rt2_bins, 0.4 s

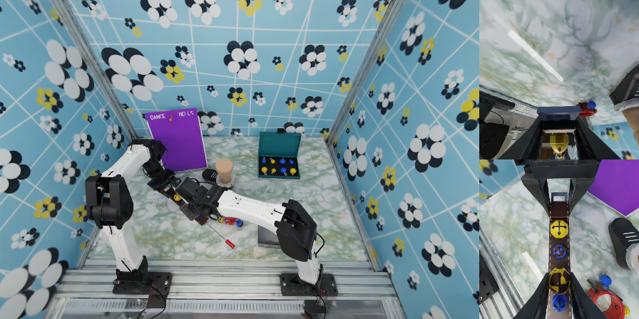R 243 143 153, 34 48 -81, 79 -62 -3, 29. L 321 246 115, -24 -28 -93, 79 -61 -1, 40. Camera -110 -53 880, 63 1 -78, 1 -100 0

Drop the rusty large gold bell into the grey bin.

0 128 128 128 128 128 128 255 128 129 128 129 128 128 255
